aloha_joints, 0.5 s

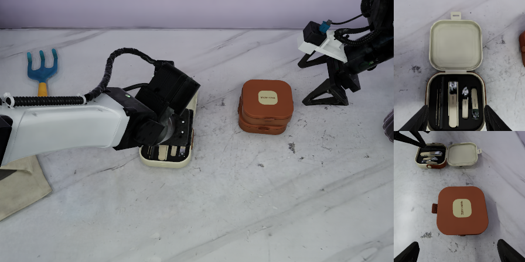R joints -4 130 113 -73 -47 -92, 451 -213 121, 5 73 -68, 100 -5 1, 94. L joints -40 104 65 -19 -22 -30, 370 68 81, 61 -5 -79, -8 -100 0, 65. Camera -119 -3 724, 59 1 -80, 1 -100 -1
[-0.701, 1.820, 1.133, -0.326, -0.383, -0.517, 0.69, -0.068, 2.272, 1.970, -1.267, -0.820, -1.600, 0.99]

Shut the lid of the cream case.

[-0.630, 1.950, 1.300, -0.336, -0.341, -0.448, 0.60, -0.068, 2.272, 1.970, -1.267, -0.820, -1.600, 0.99]
